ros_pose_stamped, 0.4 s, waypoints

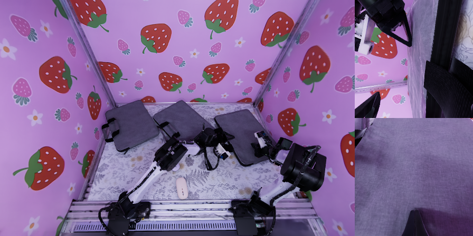R 341 -412 46, 75 27 -61, 35 -93 2, 0. L 360 -261 58, 15 -96 -21, -4 21 -98, 93. Camera -123 63 879, 64 0 -77, -1 -100 -1
right_pose: {position: {x: 0.3405, y: -0.4117, z: 0.0455}, orientation: {x: -0.881, y: -0.165, z: -0.438, w: 0.072}}
right_gripper: {position: 0.0000}
left_pose: {position: {x: 0.3605, y: -0.2613, z: 0.0579}, orientation: {x: -0.065, y: 0.777, z: -0.625, w: 0.046}}
left_gripper: {position: 0.0932}

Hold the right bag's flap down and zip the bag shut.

right_pose: {position: {x: 0.3329, y: -0.4108, z: 0.0330}, orientation: {x: -0.893, y: -0.157, z: -0.415, w: 0.073}}
left_pose: {position: {x: 0.3394, y: -0.2691, z: 0.0659}, orientation: {x: -0.063, y: 0.775, z: -0.627, w: 0.044}}
left_gripper: {position: 0.0934}
